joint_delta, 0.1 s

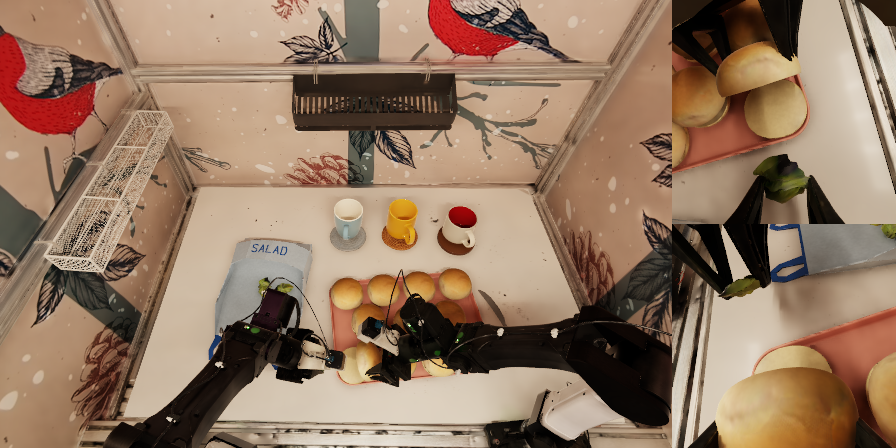R joints 49 90 32 13 -26 -10, 182 18 62, 8 77 -64, 94 -26 -20, 70. L joints -25 71 37 -39 30 81, 180 129 88, 1 -56 -83, -93 29 -21, 31. Camera -74 108 897, 61 -5 -79, -10 -99 -1

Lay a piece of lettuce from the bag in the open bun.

R500500500500500500498 L495481466575538448499
